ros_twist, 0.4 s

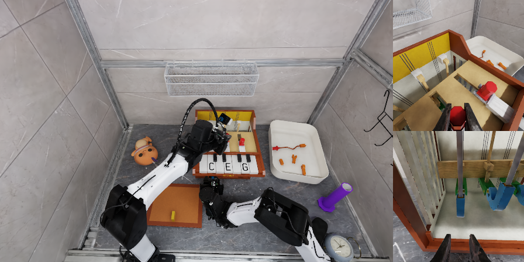R 356 83 78, 98 8 -17, 8 -100 -3, 24. L 418 23 286, 67 -64 -38, -69 -72 0, 17. Camera -102 92 877, 67 7 -73, 8 -100 -2

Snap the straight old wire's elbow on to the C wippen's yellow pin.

right_twist: {linear: {x: 0.007, y: 0.001, z: -0.001}, angular: {x: -0.01, y: 0.01, z: 0.01}}
right_gripper: {position: 0.024}
left_twist: {linear: {x: -0.002, y: 0.001, z: -0.034}, angular: {x: 0.00, y: 0.00, z: 0.00}}
left_gripper: {position: 0.000}
